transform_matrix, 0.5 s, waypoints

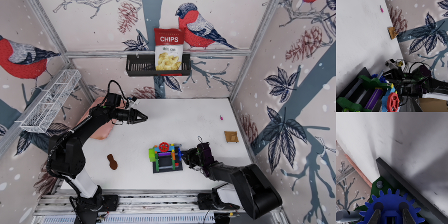R 243 -142 48, 54 63 -57, -69 -6 -72, 21. L 363 70 244, 6 -93 -37, -33 -37 87, 31. Camera -127 -58 881, 64 0 -77, -1 -100 -1
right matrix: 0.482 -0.692 0.537 0.243 -0.778 -0.057 0.625 -0.142 -0.402 -0.719 -0.566 0.048; gripper: 0.021
left matrix: 0.943 -0.327 0.059 0.363 -0.070 -0.369 -0.927 0.070 0.325 0.870 -0.371 0.244; gripper: 0.031

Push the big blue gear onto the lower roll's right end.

right matrix: 0.485 -0.690 0.538 0.244 -0.776 -0.055 0.628 -0.139 -0.404 -0.722 -0.562 0.049; gripper: 0.000
left matrix: 0.943 -0.329 0.059 0.363 -0.070 -0.367 -0.928 0.070 0.327 0.870 -0.369 0.244; gripper: 0.030
